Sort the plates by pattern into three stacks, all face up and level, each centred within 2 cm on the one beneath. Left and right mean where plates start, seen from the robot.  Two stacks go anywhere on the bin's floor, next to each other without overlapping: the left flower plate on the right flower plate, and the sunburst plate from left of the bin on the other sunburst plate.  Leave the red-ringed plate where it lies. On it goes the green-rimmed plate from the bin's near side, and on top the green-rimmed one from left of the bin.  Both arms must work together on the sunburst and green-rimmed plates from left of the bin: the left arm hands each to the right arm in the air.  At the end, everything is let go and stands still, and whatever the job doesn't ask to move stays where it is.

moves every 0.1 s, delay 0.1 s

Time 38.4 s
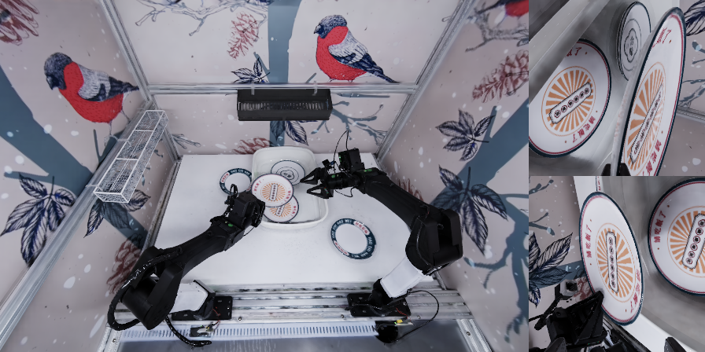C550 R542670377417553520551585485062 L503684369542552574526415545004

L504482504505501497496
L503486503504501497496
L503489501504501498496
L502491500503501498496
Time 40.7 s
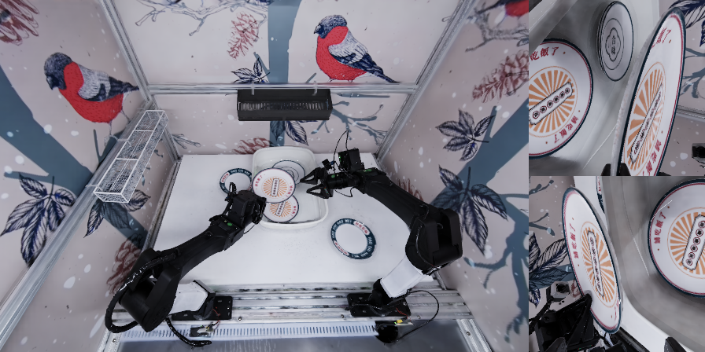C550 R542670379417552521550585487062 L504679370543547577524412540004

R477516506505500498500 L500503499
R474525505 L500502500
R474529506498502498500
R481528505498503498500
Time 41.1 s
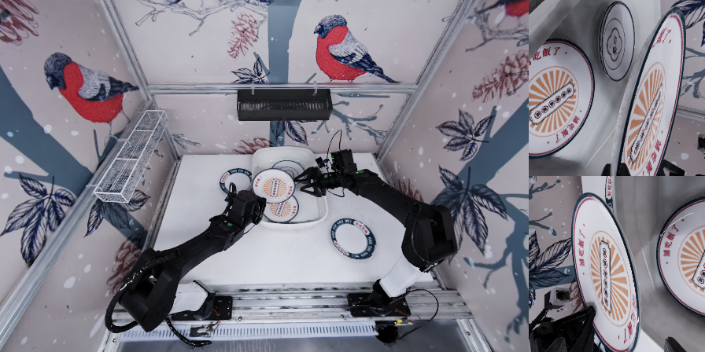C550 R534674381417551522551586493062 L504680370543547577524412541004

R486524504498503498500
R493516502498503499460
R496512501498503499460
R498509498498503499460
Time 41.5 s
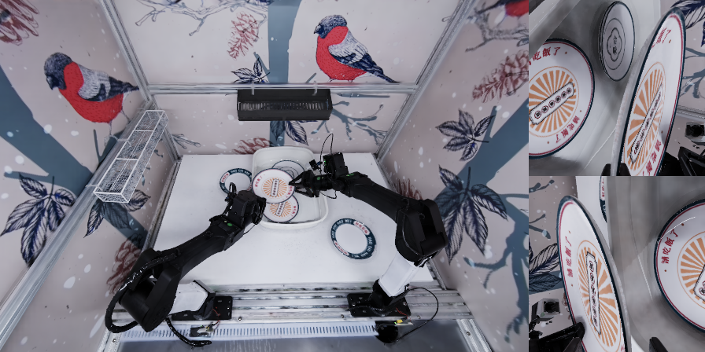C550 R531677383417551523551586493023 L504680370543547577524412541004

R498510497498502498477
R497508495497501499490 L500502499
R495505494497501500500 L501503498
R496505494497501500500 L501503498
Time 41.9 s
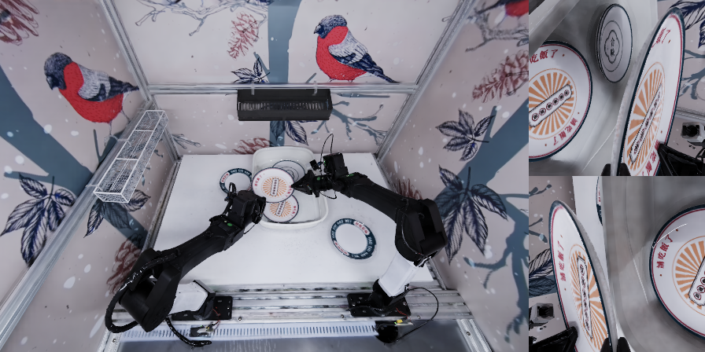C550 R532679383419553524553585493004 L503679370543547577524412540004

R496504495497501500500 L501502499
R496502496 L501501500499500499530
R497500497 L501499500500500499530
R498499498 L501500500499500499521
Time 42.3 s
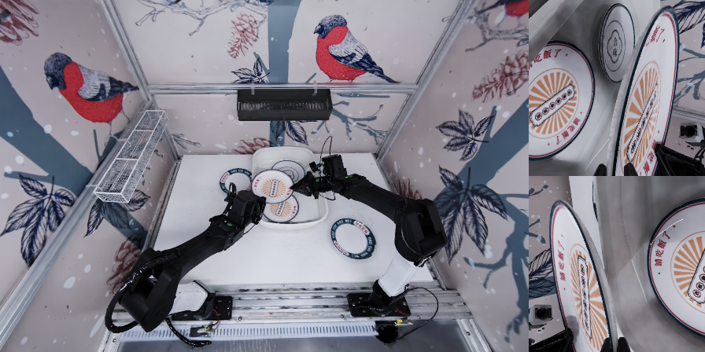C550 R530680381419554523553584489004 L504679371543546577524411539032

R504497502 L500504499
R506497504 L499505498
R505497504 L499504498
R504497503 L492502497
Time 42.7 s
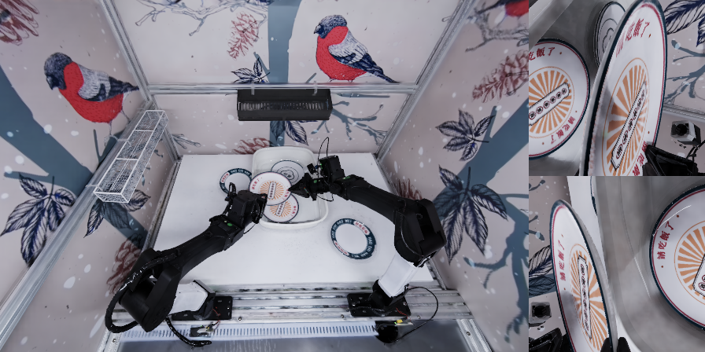C550 R529680381419554522553584488004 L504679370544546577523411539033

R503497503 L486499495499500501500
R505501500501500499497 L467504500499498501500
R507505498500500498497 L449510506499495502500
R512512496496502492497 L437529519496487504500
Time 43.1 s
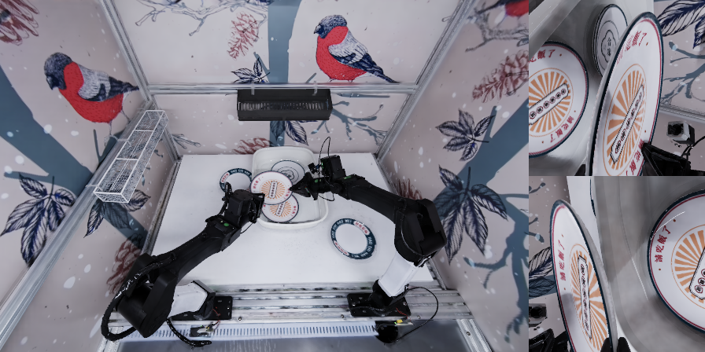C550 R530681382419554523553584489004 L499678371543545578521411540033

R517518495492505486497 L438541529494481505500
R517522495490506481497 L448550541492475504500
R515520497489507478497 L452554549492469504500
R509517500492505482497 L462548551494466502500
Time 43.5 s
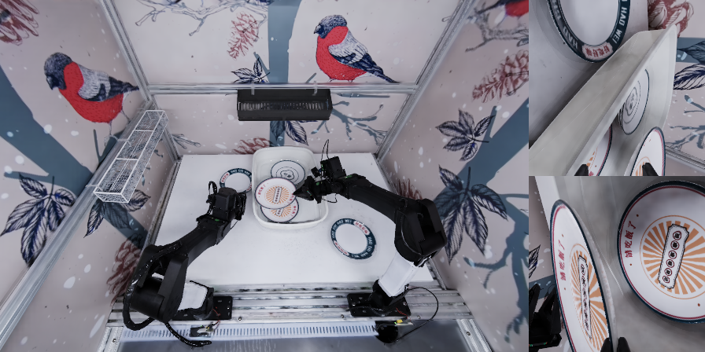C550 R536686380430568522564574479004 L479696381522558579514418556033

R506518499493504485497 L469534554499465501500
R502516495494502490497 L477516544503471500500
R500510496496500494497 L481510531504478500500
R498502499499500497497 L486503515503485500500
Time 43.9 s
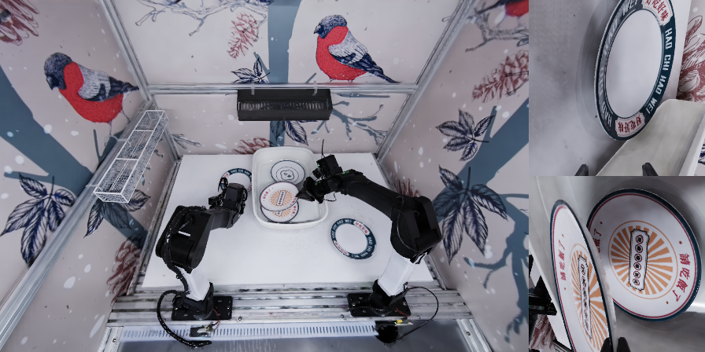C550 R539691379439577520571564472004 L473707395499561579499421561033

R496498501 L490501507502491501500
R495497501 L493500504501494501500
R495497501 L494500503501496502500
R495498500 L495501502501496502500
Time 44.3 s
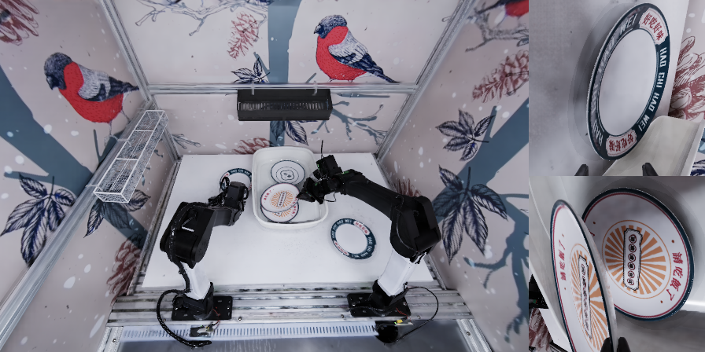C550 R538691380440577520572563472004 L472707396496560580495420560033

R497499500 L495502501500497502500
L496502501
L497501501
L498501500
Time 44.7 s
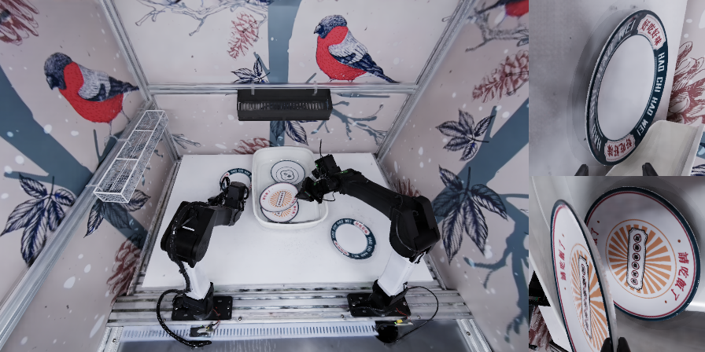C550 R538691380440577520572563473004 L471707397493559580495419559033

L498502499
L499502499
L499502499
L499502499
L499502499
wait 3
R501509502 L499513501
R502517504 L499525502
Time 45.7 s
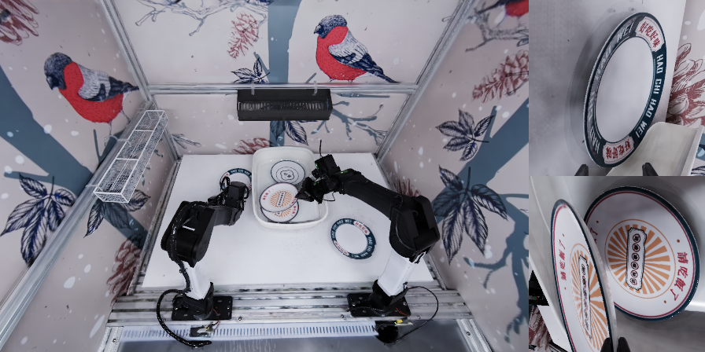C550 R538691380440578520573563473004 L471708397492559580495419559033

R503528506 L500531504
R505536507 L499528504
R507536505 L499519504
R506529504 L499514504504501499500
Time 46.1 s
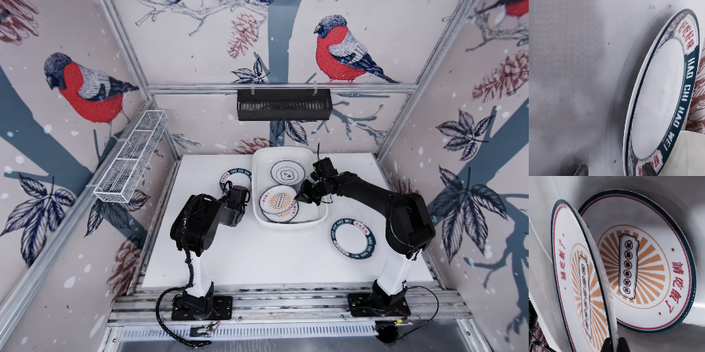C550 R537700380441578518573562471004 L471717399492560579496420560033

R505517505 L498510503
R504510505503499501497 L497509502
R504507503502498501515 L496508504497501501500
R505508501501498501515 L495507509496501501500
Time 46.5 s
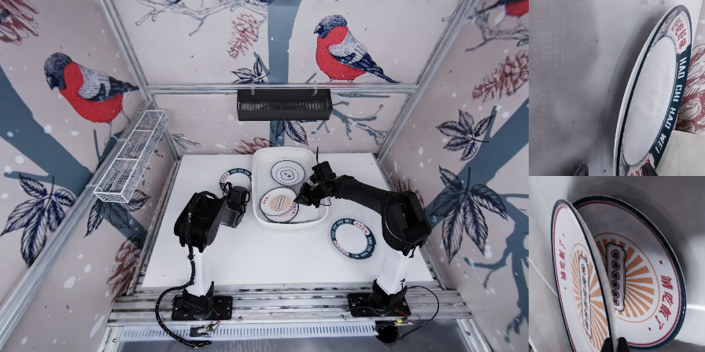C550 R538702382440578520573563472006 L471717401493557582494418556033

R505512500500499501530 L496506513496501501500
R505517499500499500519 L496506513496502501500
R505521497499499500529 L498505509497502501500
R506523495498499499520 L499505506497502501500
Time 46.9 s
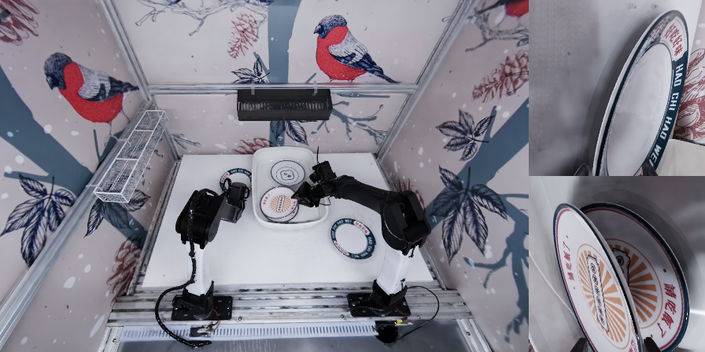C550 R537703383440577521572564474045 L470717406492557581493418557033

R506521495498499499531 L499504502497502501467
R506517496498499500521 L500503500497502501467
R507508495499499500511 L499499500498502501486
R510502492 L499499498498502501500
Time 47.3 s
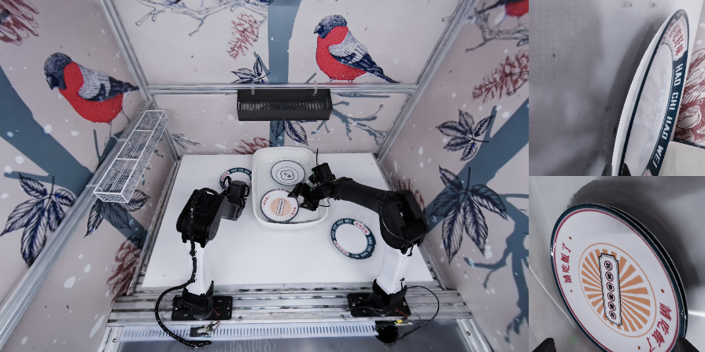C550 R537704384439576521572565475076 L470717408492558581493418557005

R518485486499498503500 L492497494497502501500
R524466481500497507500 L486494492497502501500
R531443472503495515486 L472482483497502501496
R532427466505493521486 L459470474
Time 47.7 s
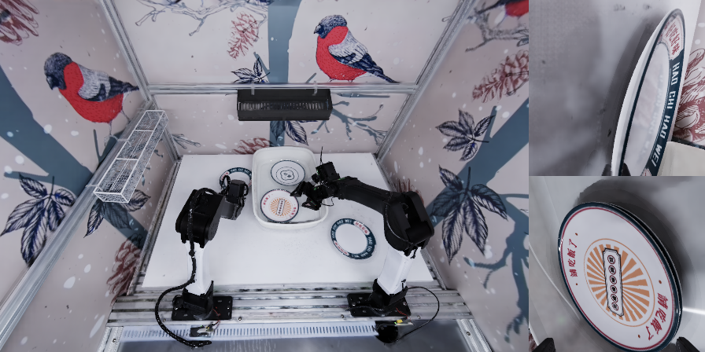C550 R541699382436573522569568475073 L469716407493558581494419558005

R528431463504492521492 L460454463499502501496
R523440462502491519500 L469439460502504501496
R514463466498491513500 L500431458507511501496
R509479470496493508500 L523432456509516500496
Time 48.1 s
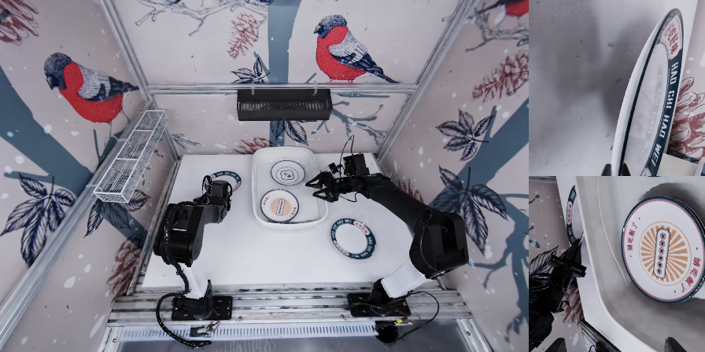C550 R549674377421556526554583485062 L454705395490562578493421561004

R505492478495495504500 L549445455508522500496
R504496484497496502500 L565457454507525500496
R504497489498498501500 L576468457506526500496
R505496492 L578474459506526500496
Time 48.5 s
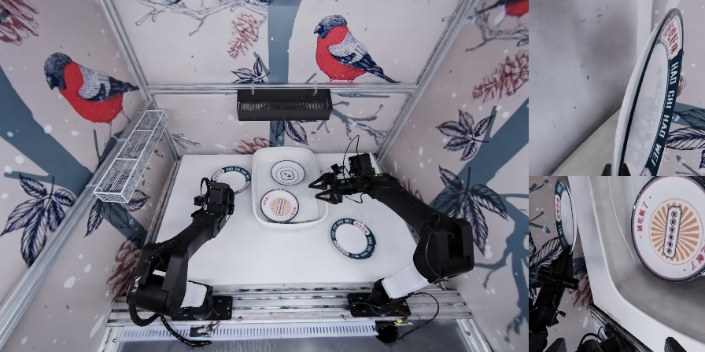C550 R550672372418554520551584484062 L472687380510555583506416555004

R504496493 L577479462507524499496
R504496493 L576481465508523498496
R504496494 L568483470508520498496
R502498495 L562483476508517497496
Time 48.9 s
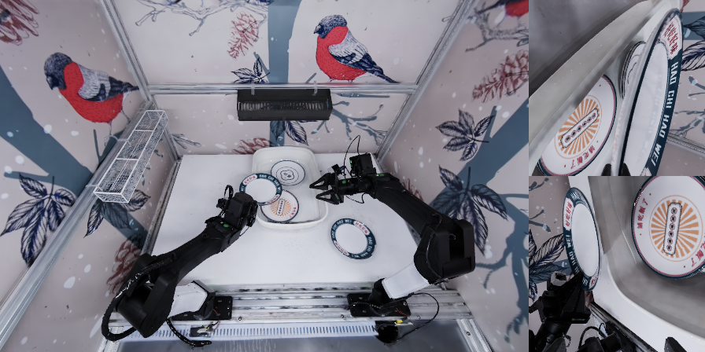C550 R551670371418553520551585484062 L500684366534554577523416549004

R501502497 L545483487507510496496
R500504498 L534482497508506495496
R500504499 L519475505509501493496
R500504499 L512469510510499492496
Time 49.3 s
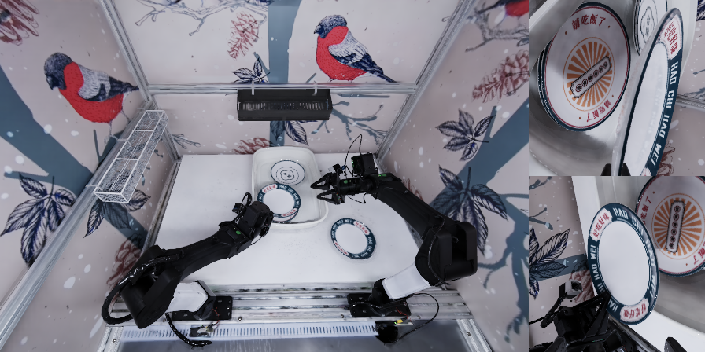C550 R551670371417553520551585485062 L510689360540557571532418548004

R500504499 L510467511510498491496
R500504499 L509468510509499491496
R500504499 L509470509509499491496
R500502500 L509471508508500492496
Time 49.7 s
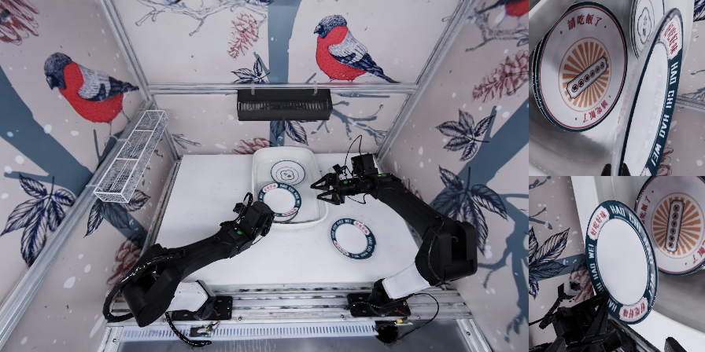C550 R551670371417553520551585484062 L510687361540556573530417547004

L508473507508500493496
L506478506506500494496
L504485503504500496496
L501492501502500498496
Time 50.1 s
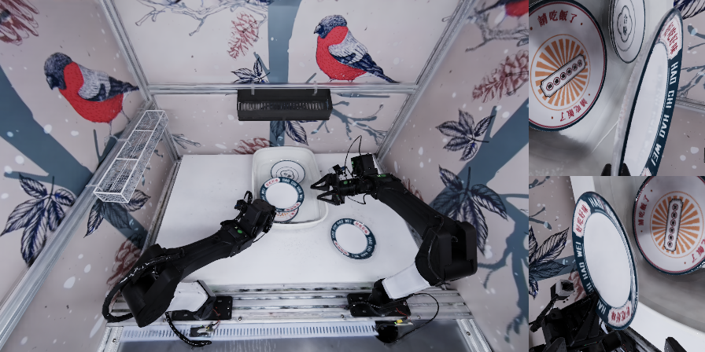C550 R551670370417553520551585484062 L512682363543550575526413543004

L500496500
hold
hold
hold
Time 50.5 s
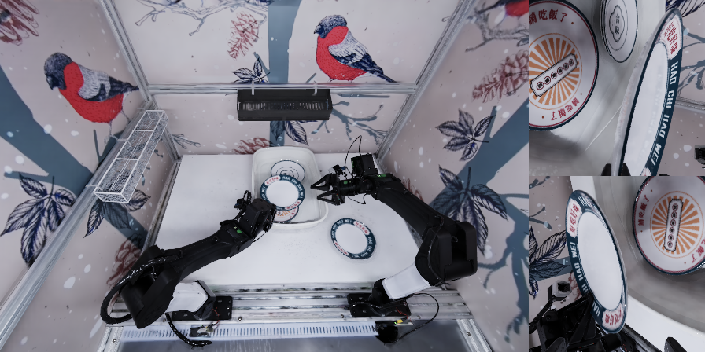C550 R551670370417553520551585484062 L513680363543548576524412541004

hold
R496505501503500501500
R492509501505500501500
R484514503504500501500
R476511507504500501500
R471510512505500500500
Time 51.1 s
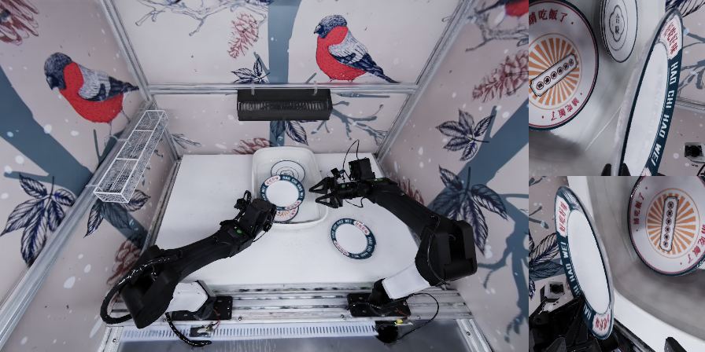C550 R548674369417552519550585486062 L513680363543548576524412541004

R471516515504502500500
R479523515501503499500
R485523514501504499500
R491514513502504499460
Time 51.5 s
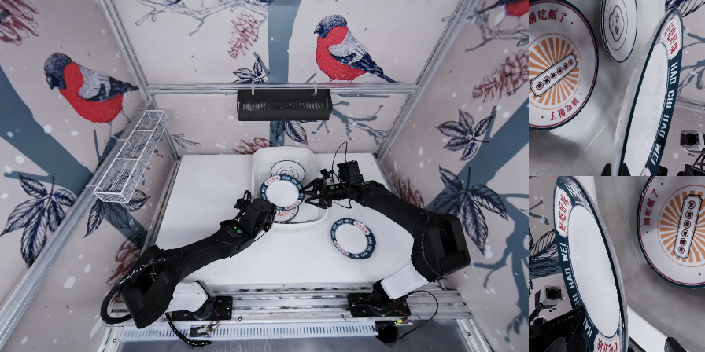C550 R540679371416551518550586487062 L513680363543548576524412541004

R495508510502503499460
R497504508502503499460
R497505506501502499477
R498506506501502499491
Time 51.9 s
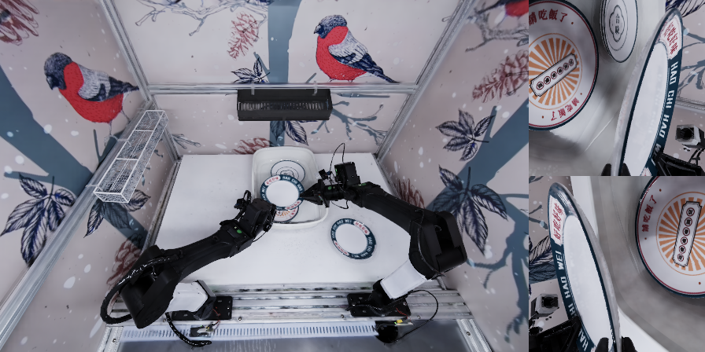C550 R540680372416551520549586487007 L513680363543548576524412541004

R497505505 L500502499
R498504505
R498503505
R499502504502501498497 L501500499500500499530
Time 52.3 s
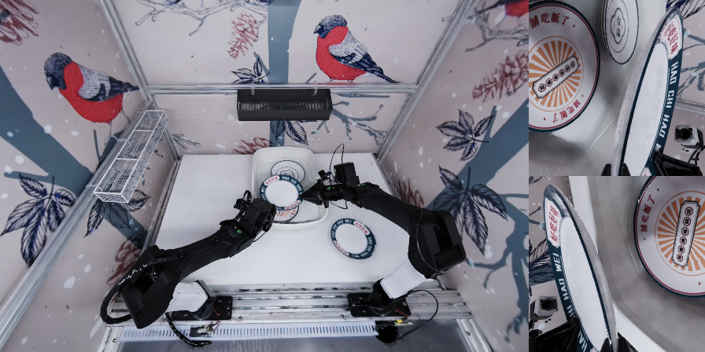C550 R539681373416551520549586486004 L512681363542548577525413542004

R500501504502501498497 L501500499500500499530
R500500502 L501501499500501499521
R500495500 L500506498
R500494499 L500507498
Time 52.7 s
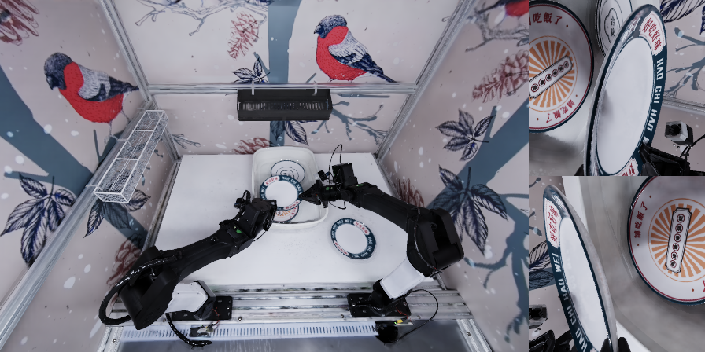C550 R539683374418553522551585486004 L512679363543546577523411540033

R500495499 L500507498
R500495499 L497503493
R500495499 L494499488
R507495496 L484490471498500501540
R514495495 L475482457499500501540
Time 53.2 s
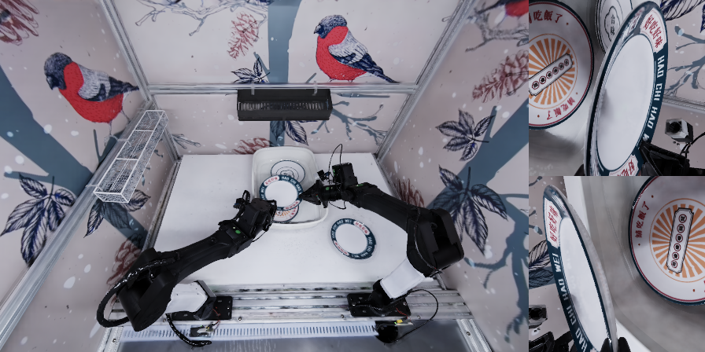C550 R539682374418553521551585487004 L512677362544546577523411540042

R533495486499501499497 L467483447498499503538
R551493478498502499497 L461496446495497507518
R567490466497502497497 L465515458492495510509
R572489458496501496497 L470528471491494512500
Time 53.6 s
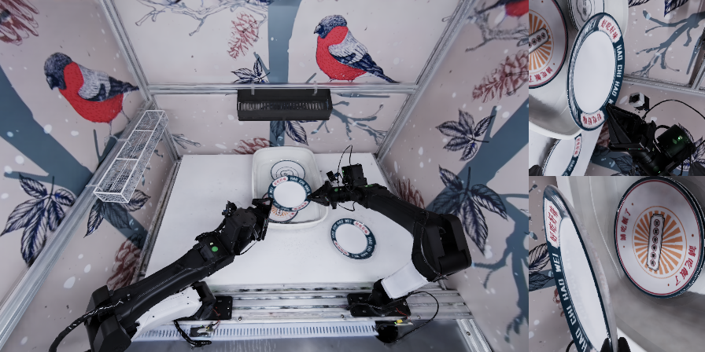C550 R554682372421556527554583485004 L506660343553536577515407533089

R573493450494500495497 L477532487491494513500
R571499443491499495497 L483533495492494513500
R569503438489498496497 L487528499494495511500
R566503436489498496497 L489523499496496509500
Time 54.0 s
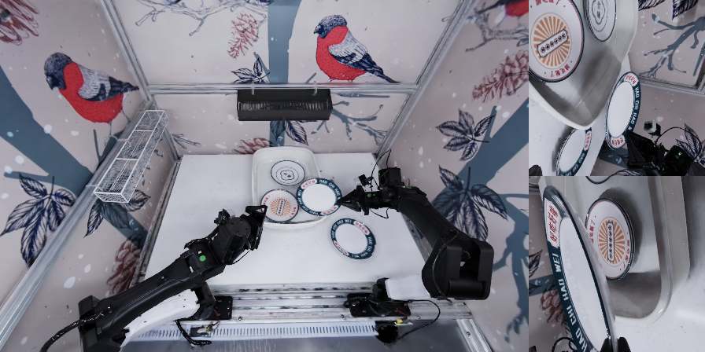C550 R582681363430564532560577479004 L502662340549541577518409537089

R562503437490498497497 L491521500496497508500
R559505438491498497497 L492520500497497507500
R547518443491497497497 L493517500497498506500
R535529450490497499497 L495513500498498505500
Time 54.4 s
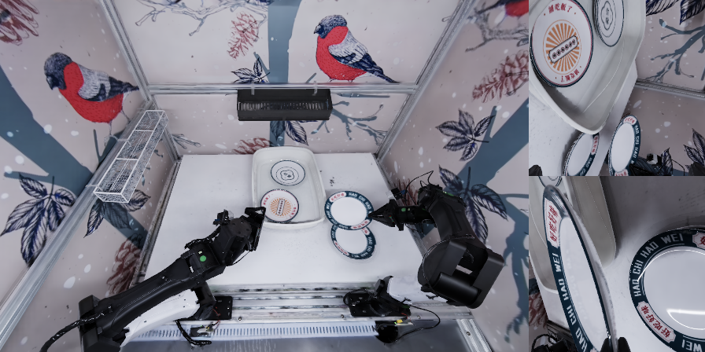C550 R608683349439571535565570472004 L501666340546545577522411539089

R514531463491495501497 L497506500499499503500
R498528471490495505497 L499502500
R490516480492496506497
R489507486493498507497
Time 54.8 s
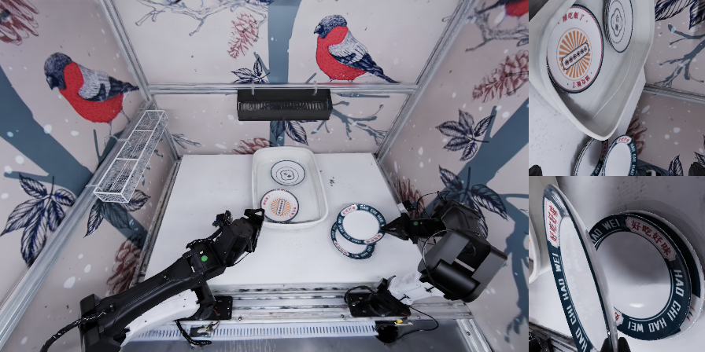C550 R614692342441575531570566473004 L500668340543547577524412540089

R488502488493500507497
R487501487492501508497
R487501487492501509497
R487500486492501509497
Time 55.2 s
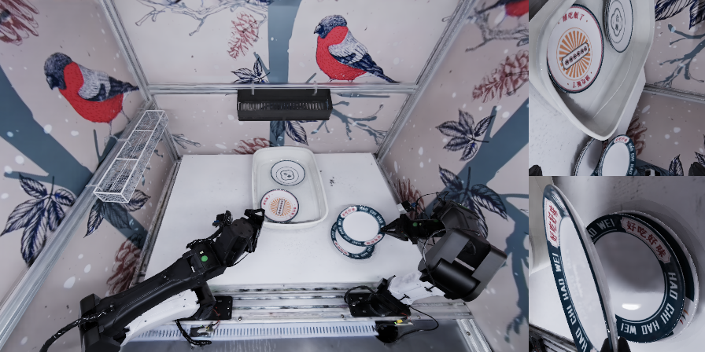C550 R615693343442575531571565474004 L500668340544547577524412540089

R487499488492501509497
R489498489493501508497
R491498492495501506497
R493498494497501505497
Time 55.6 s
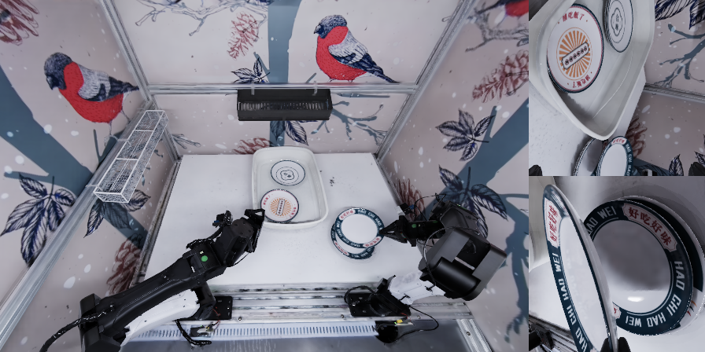C550 R613693340439574527568567471004 L500668340544547577524412540089

R496498497498501503497
R498498500
R500498501
R500498502
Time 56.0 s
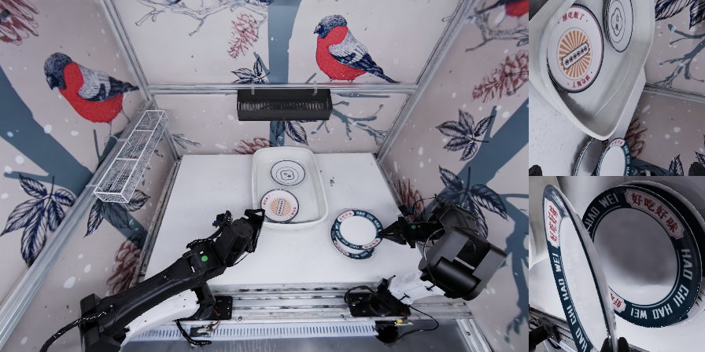C550 R611693339437573526567568469004 L500668340544547577524412540089

R500498502
R501498502
R501498502
R501499502
R501499502
hold
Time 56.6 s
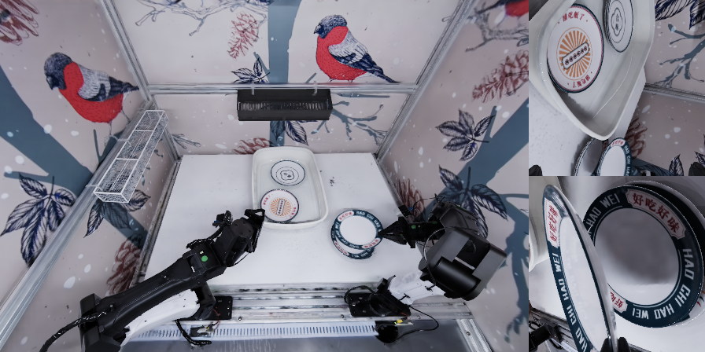C550 R611693339437573526566568469004 L500668340544547577524412540089

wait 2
R500508501
R500516501
R499526501
R498534500
R498531501
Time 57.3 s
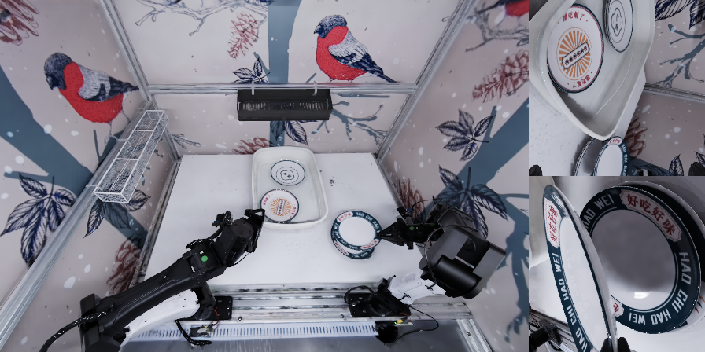C550 R611698339436572526565569468004 L500668340544547577524412540089

R500525502
R501517503503500498497
R501513502502500498497
R500509501501499499515
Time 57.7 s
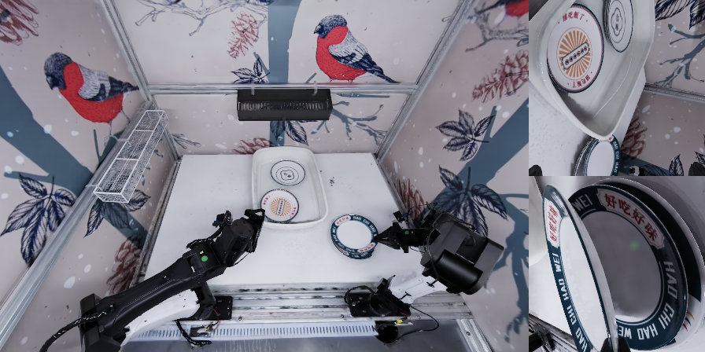C550 R611704339437573527565569468004 L500668340544547577524412540089

R499507500501499499515
R499507499500499499530
R500509498500499499519
R501511497500499498529
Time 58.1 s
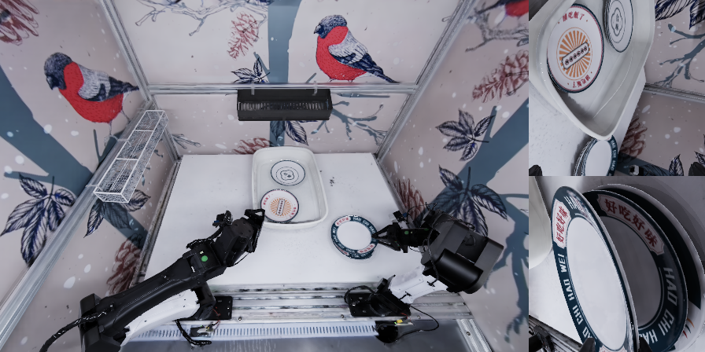C550 R611704340436572528565570469036 L500668340544547577524412540089

R501512497499498498520
R501511496499498498531
R501510497500498498521
R502503496500498497510
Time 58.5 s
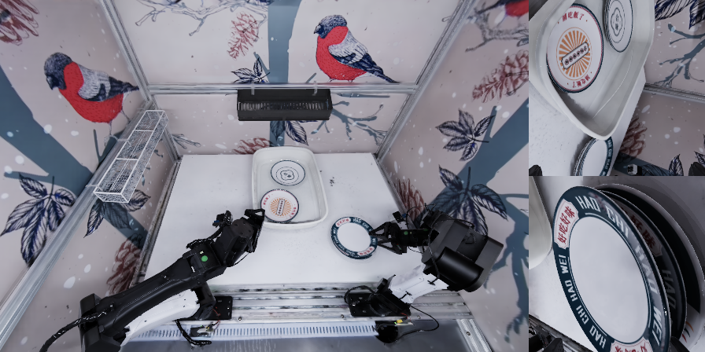C550 R611705340436571528564570468076 L500668340544547577524412540089

R502496496500498497500
R503477495500498497500
R504459495500498497500
R505446495501498496514
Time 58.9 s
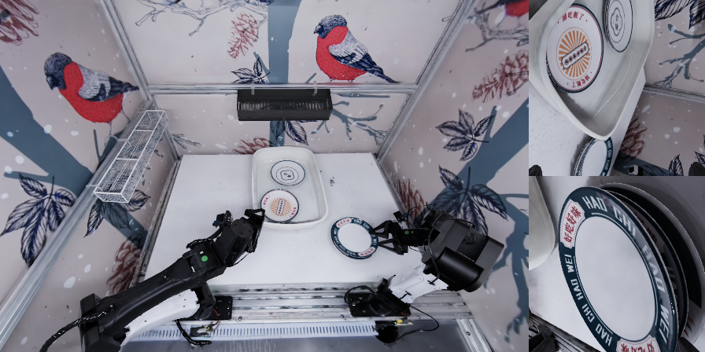C550 R612700340436571528564570468076 L500668340544547577524412540089

R502442492500497497514
R498457488497497499508
R496470487496497500500
R496487487496497500500
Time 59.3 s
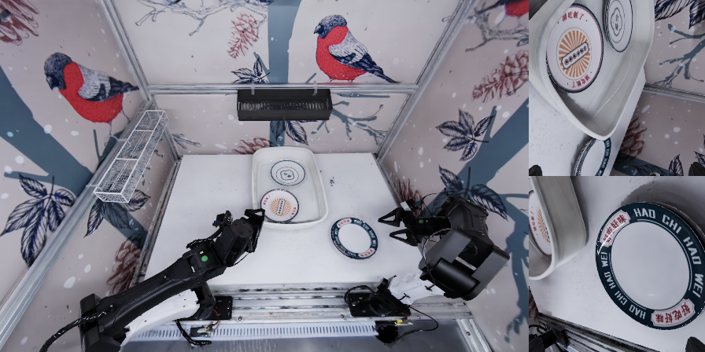C550 R614684341437572530565570470089 L500668340544547577524412540089

R497495489497497499500
R499500492499497497500
R501501494500497496500
R502501495500497496500
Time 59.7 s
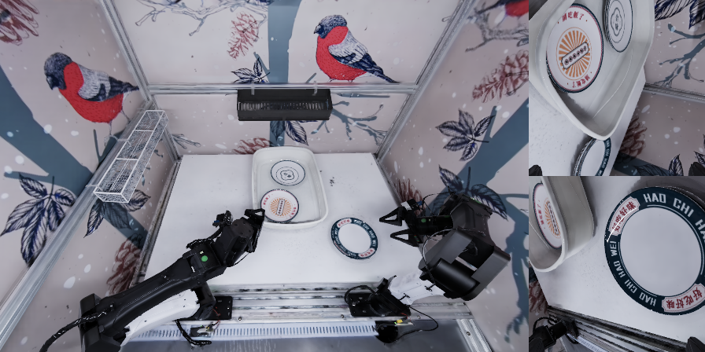C550 R613682340435570528562571467090 L500668340544547577524412540089

R502502495501497495500
R502502496500497496500
R502502496500498496500
R502503497499498497500
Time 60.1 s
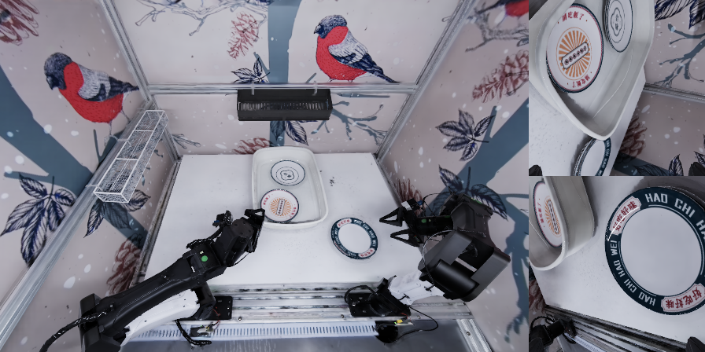C550 R613681339435571528564570470090 L500668340544547577524412540089

R502503497
R502502498
hold
hold
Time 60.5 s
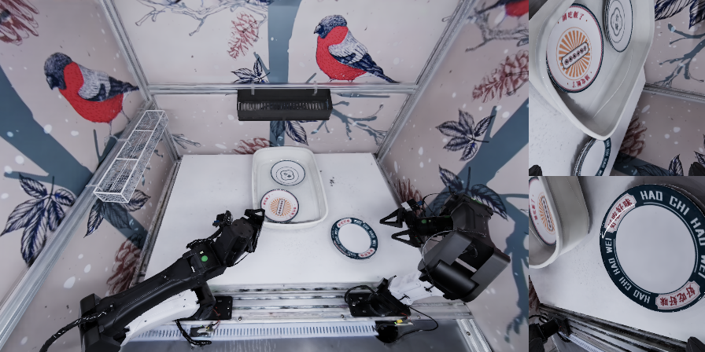C550 R613682338437573527566569470090 L500668340544547577524412540089

hold
hold
hold
hold
